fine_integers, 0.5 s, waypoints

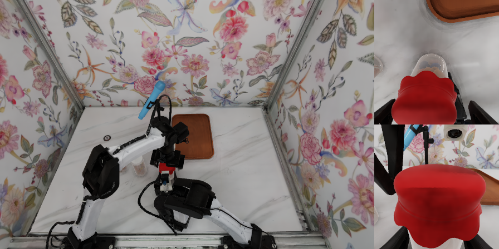R 290 21 38, 100 4 -3, 4 -100 2, 63. L 297 12 96, -3 1 -100, -13 -99 -1, 93. Camera -131 -63 894, 64 -1 -76, -1 -100 0
29028,2062,3803,-22428,-628,-21811,6341,29683,1214,9644,-31243,2113,472,9313

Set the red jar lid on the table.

28897,2041,3807,-22432,-552,-21800,4510,29973,1691,10183,-31105,3461,306,5472
